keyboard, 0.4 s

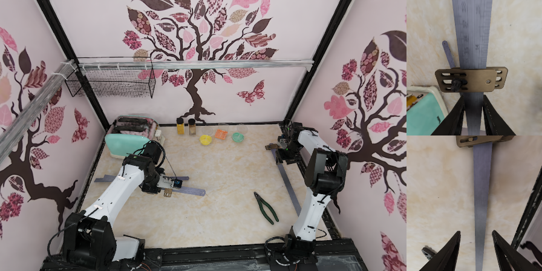R 430 825 557, -3 100 5, 100 2 9, 52. L -176 759 387, 11 98 19, -17 21 -96, 27. Camera 889, 1 74 67, 100 -2 0

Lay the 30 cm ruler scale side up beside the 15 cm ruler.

R> f1 L> a34 f28 w9 k7 q7 j4 x27
